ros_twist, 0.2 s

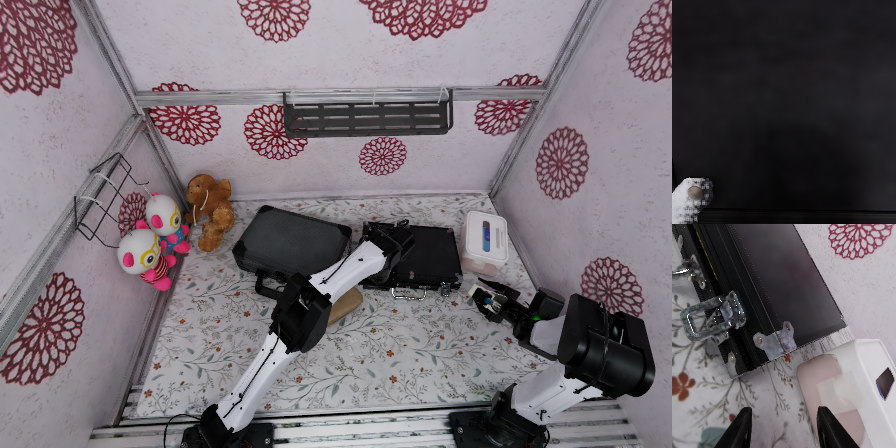R 331 -361 59, 84 39 -38, 54 -50 68, 46. L 364 -67 44, 18 -1 -98, -15 -99 -1, 25. Camera -95 71 868, 65 -3 -76, -5 -100 0

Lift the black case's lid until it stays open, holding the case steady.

right_twist: {linear: {x: 0.040, y: -0.014, z: 0.001}, angular: {x: -0.19, y: -0.50, z: 0.51}}
right_gripper: {position: 0.047}
left_twist: {linear: {x: 0.004, y: -0.002, z: 0.023}, angular: {x: 0.00, y: 0.00, z: 0.00}}
left_gripper: {position: 0.020}
